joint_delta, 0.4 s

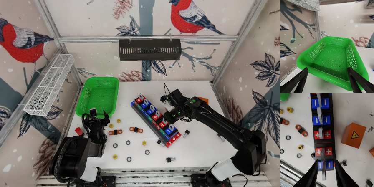R joints 36 89 80 -57 1 2, 299 -98 175, 32 21 -92, 55 -84 0, 36. L joints -5 85 11 69 -24 -1, 354 340 135, 94 32 -11, 32 -95 -2, 90. Camera -111 72 887, 64 -1 -77, -2 -100 0

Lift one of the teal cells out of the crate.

R519505490490495483499
